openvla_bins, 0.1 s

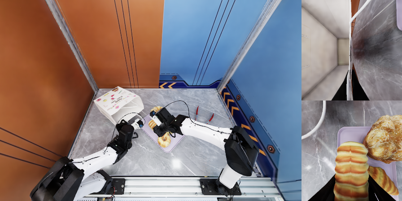R 49 182 766, -33 30 89, 72 -53 45, 58. L -176 133 749, -28 -51 81, 21 79 57, 2. Camera 793, 0 -64 -76

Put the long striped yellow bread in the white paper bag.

129 129 127 128 128 128 151 128 128 128 128 128 128 0
